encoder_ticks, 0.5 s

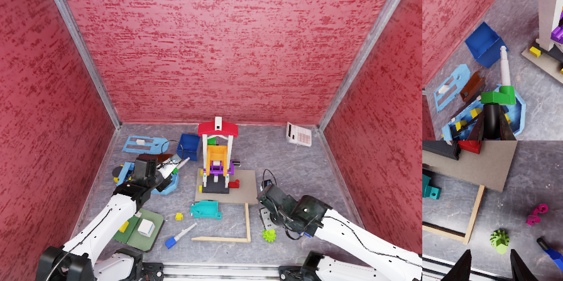R joints 50 59 50 -62 12 32, 167 -165 150, 37 10 -92, 28 -96 1, 45. L joints -14 65 41 -15 1 36, 335 219 171, 75 -21 -63, -57 -69 -45, 17. Camera -122 37 898, 65 1 -76, 2 -100 1
2618,2722,2615,1347,2189,2409,45,1889,2793,2515,1878,2064,2463,17

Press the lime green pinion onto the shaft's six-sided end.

2551,2688,2488,1345,2095,2309,45,1953,2786,2511,2005,2203,2622,0
